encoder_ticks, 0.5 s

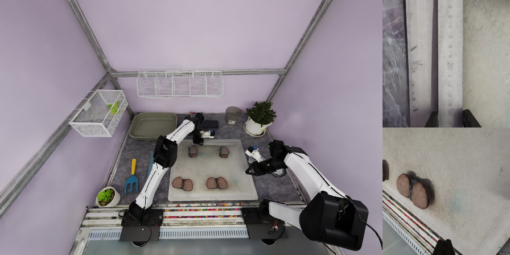R joints -13 73 49 -73 -33 -29, 186 -251 118, 4 55 -84, 25 -81 -52, 0. L joints -31 148 136 -68 18 57, 432 -16 33, -3 -34 -94, -100 -1 4, 24. Camera -52 57 795, 63 0 -77, -1 -100 -1
1905,2877,2610,1218,1671,1717,0,1692,3737,3594,1273,2249,2693,24

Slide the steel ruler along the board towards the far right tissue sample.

1905,2877,2610,1218,1672,1717,0,1692,3721,3573,1291,2253,2695,9
